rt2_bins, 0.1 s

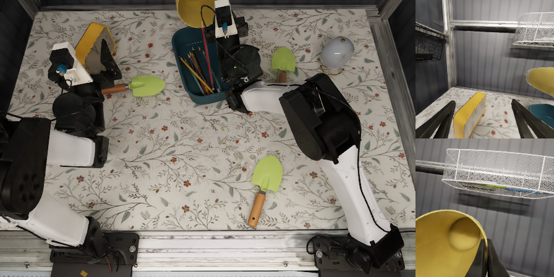R 562 20 216, 89 17 43, 11 -98 15, 7. L 420 332 202, 97 19 18, 17 -98 8, 93. Camera 0 37 726, 37 1 -93, 2 -100 -1

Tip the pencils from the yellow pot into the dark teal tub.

0 130 128 129 128 127 128 255 128 128 128 128 128 128 0
